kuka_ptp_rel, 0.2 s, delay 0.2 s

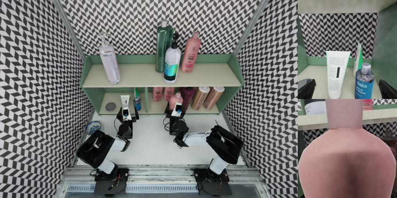R joints 49 98 39 78 55 -10, 365 -95 256, 98 -12 16, -11 -99 -7, 79. L joints -28 90 17 82 -32 6, 364 216 206, 99 9 12, 9 -100 1, 94. Camera -110 65 899, 63 1 -78, 0 -100 -1

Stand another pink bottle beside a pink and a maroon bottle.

R: PTP_REL {A1 -0.08, A2 0.02, A3 -0.18, A4 0.30, A5 -0.32, A6 -0.20}
R: GRIP(39.6)
L: GRIP(94.1)
